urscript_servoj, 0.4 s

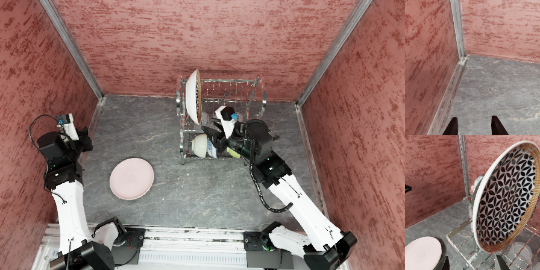R joints 33 70 71 -11 -17 2, 311 -40 394, 63 75 -17, 76 -65 -6, 41. L joints 29 60 55 -19 15 7, 328 435 295, 90 19 -39, 21 -98 0, 30. Camera -81 -11 991, 51 -1 -86, 3 -100 3
servoj([0.5840, 1.2255, 1.2439, -0.1935, -0.2906, 0.0282]) # right
rq_move(144) # right
servoj([0.5101, 1.0445, 0.9608, -0.3347, 0.2676, 0.1166]) # left
rq_move(172) # left

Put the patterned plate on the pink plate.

servoj([0.6259, 1.3629, 1.3217, -0.1305, -0.2181, 0.0341]) # right
rq_move(142) # right
rq_move(173) # left
